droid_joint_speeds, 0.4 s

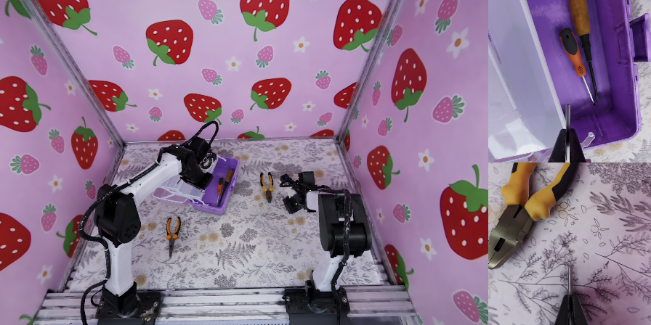R joints 0 101 46 -8 -15 -26, 367 -268 14, 44 24 -86, 48 -88 0, 3. L joints -29 119 105 -63 1 1, 394 79 121, 18 -12 -98, -51 -86 2, 3. Camera -121 -100 900, 63 2 -78, -2 -100 -3

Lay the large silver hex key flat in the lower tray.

[0.01, 0.00, 0.00, 0.00, 0.00, 0.01, 1.00, 0.12, 0.38, 0.56, -0.19, -0.05, -0.19, 1.00]
